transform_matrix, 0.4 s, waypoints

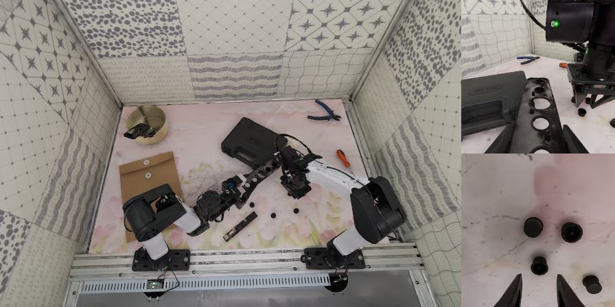R 240 -183 43, 9 -5 -100, -82 -57 -4, 35. L 239 -10 128, 64 -76 -7, -77 -64 -5, 49. Camera -139 38 977, 51 2 -86, -1 -100 -2
right matrix: 0.567 -0.819 0.085 0.240 -0.819 -0.572 -0.048 -0.183 0.088 -0.043 -0.995 0.043; gripper: 0.035
left matrix: 0.009 -0.767 0.642 0.239 -0.089 -0.640 -0.763 -0.010 0.996 -0.050 -0.074 0.128; gripper: 0.049

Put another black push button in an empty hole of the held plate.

right matrix: 0.568 -0.823 0.033 0.241 -0.819 -0.568 -0.078 -0.181 0.083 0.017 -0.996 0.023; gripper: 0.036
left gripper: 0.025
